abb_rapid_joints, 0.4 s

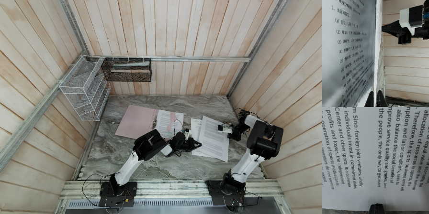R joints -25 109 70 -52 -7 -95, 310 -427 14, 4 11 -99, 94 -34 0, 0. L joints -55 133 62 57 28 -80, 246 -197 38, 10 -97 -22, -4 -22 97, 5. Camera -126 72 876, 65 -1 -76, -1 -100 1
T_ROB_R: MoveAbsJ [-24.9,108.7,70.1,-51.7,-6.5,-95.4], vmax, fine, tool0;
T_ROB_R: g_MoveTo 0.0;
T_ROB_L: MoveAbsJ [-55.3,133.4,62.3,56.8,27.9,-79.6], vmax, fine, tool0;
T_ROB_L: g_MoveTo 5.4;

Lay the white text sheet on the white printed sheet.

T_ROB_R: MoveAbsJ [-24.7,109.1,68.7,-50.8,-6.8,-95.6], vmax, fine, tool0;
T_ROB_L: MoveAbsJ [-54.7,133.3,61.2,59.3,29.0,-79.3], vmax, fine, tool0;
T_ROB_L: g_MoveTo 0.0;
